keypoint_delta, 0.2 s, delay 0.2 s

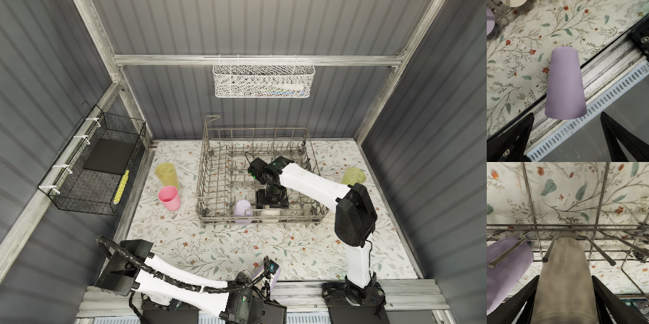R 107 776 402, 2 100 -1, 100 -2 2, 69. L 44 778 117, 26 90 35, 79 2 -61, 94. Camera 884, 0 77 63, 100 0 0

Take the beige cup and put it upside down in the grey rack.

R501499499475500500524499500 L502505506503501493495502498
